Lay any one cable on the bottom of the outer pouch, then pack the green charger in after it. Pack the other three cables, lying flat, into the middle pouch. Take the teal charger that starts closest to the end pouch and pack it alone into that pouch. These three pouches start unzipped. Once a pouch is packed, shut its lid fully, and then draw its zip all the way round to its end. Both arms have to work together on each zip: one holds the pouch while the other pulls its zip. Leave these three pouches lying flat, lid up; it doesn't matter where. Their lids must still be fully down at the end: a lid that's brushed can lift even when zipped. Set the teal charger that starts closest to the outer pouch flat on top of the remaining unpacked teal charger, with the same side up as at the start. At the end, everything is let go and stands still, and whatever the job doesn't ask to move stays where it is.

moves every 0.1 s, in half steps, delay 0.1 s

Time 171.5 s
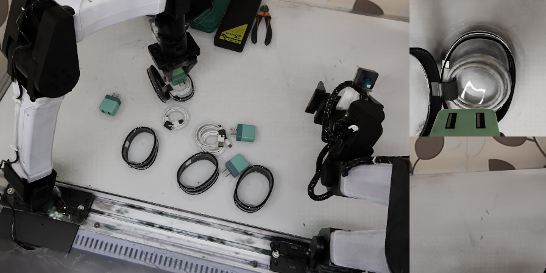C565 R577651354525526593596503473094 L481663369498600497589503545038

L503538516504514497490
L502536512504508497490
L500536510
L497538507
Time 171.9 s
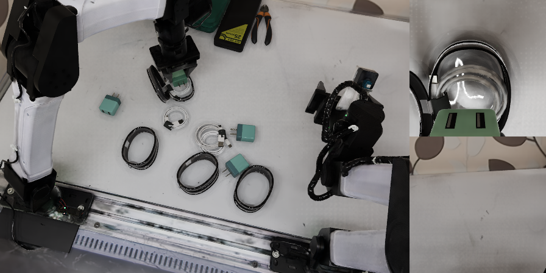C565 R577651354525526593596503473094 L482667371500600499592501539038

L498532509
L500532508
L497536507500502502490
L497538505
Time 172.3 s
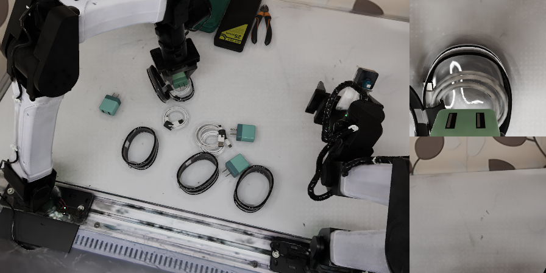C565 R577651354525526593596503473094 L482668371501600500592499538038

L495534503
L495532503
L495530503
L495528503
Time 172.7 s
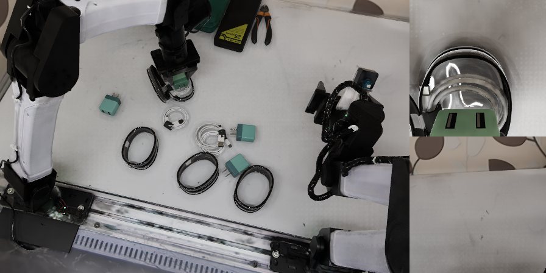C565 R577651354525526593596503473094 L482669371501600500592499538038

L494528501
L495528503
L494526501
L494522501
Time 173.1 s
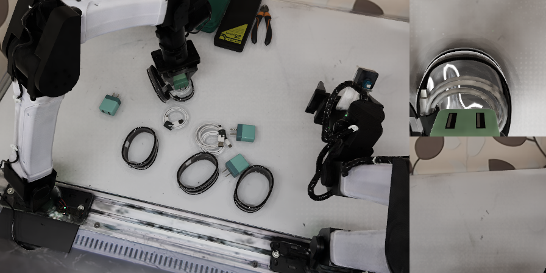C565 R577651354525526593596503473094 L482671371501600500593499538038

L494512501
L496504503
hold
hold
